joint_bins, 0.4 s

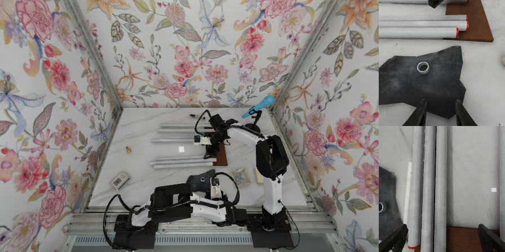R joints 28 119 93 -53 -28 -60, 349 -27 76, -8 50 -86, 100 4 -6, 89. L joints -90 122 78 -51 -53 -97, 139 -53 39, 81 7 -59, 8 -100 -1, 37. Camera -133 63 887, 63 0 -77, -1 -100 0

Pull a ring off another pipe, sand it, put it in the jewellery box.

135 121 107 144 130 134 243 128 128 128 128 128 128 101
